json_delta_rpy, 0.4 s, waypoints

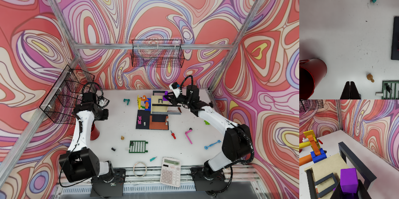R 424 -65 271, 55 78 -29, 81 -59 -4, 18. L 309 347 201, 40 -5 -92, 0 -100 5, 0. Camera -123 65 890, 64 -2 -77, -2 -100 1

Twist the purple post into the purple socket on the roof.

{"right": {"position": {"x": 19.6, "y": 0.0, "z": -0.7}, "rotation": {"roll": 1.2, "pitch": -0.7, "yaw": -23.0}, "grip": 0.00}, "left": {"position": {"x": 0.0, "y": 0.2, "z": 0.3}, "rotation": {"roll": 0.1, "pitch": 0.0, "yaw": 0.0}}}
